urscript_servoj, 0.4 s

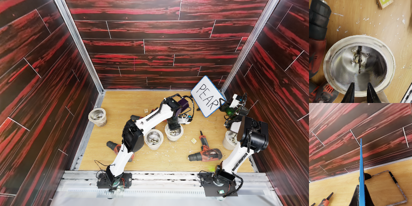R joints -27 109 47 65 -41 31, 472 -414 184, 97 25 1, 22 -85 -47, 5. L joints -52 127 124 -81 4 29, 272 -55 142, 2 -11 -99, -99 -17 0, 17. Camera -134 62 897, 63 0 -78, 0 -100 -1
servoj([-0.4679, 1.8981, 0.8155, 1.1262, -0.7077, 0.5353]) # right
rq_move(241) # right
servoj([-0.9089, 2.2082, 2.1720, -1.4172, 0.0696, 0.5007]) # left
rq_move(209) # left

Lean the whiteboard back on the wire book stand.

servoj([-0.4685, 1.8965, 0.8104, 1.1210, -0.7090, 0.5346]) # right
rq_move(255) # right
rq_move(210) # left
